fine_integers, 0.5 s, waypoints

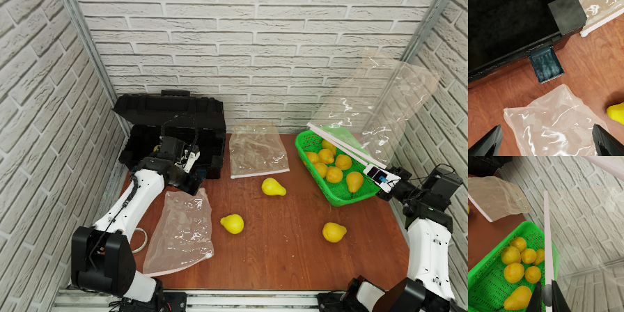R 329 -361 282, 88 39 -28, 45 -50 73, 10. L 358 223 168, 45 -16 -88, -43 -90 -6, 91. Camera -120 64 895, 63 0 -78, 0 -100 1
32924,-36083,28173,18519,13879,16985,991,35775,22337,16783,29148,-6886,7510,9092

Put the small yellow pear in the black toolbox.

32924,-36081,28178,18506,13884,16988,0,31446,17413,15517,29064,-8309,5973,9087
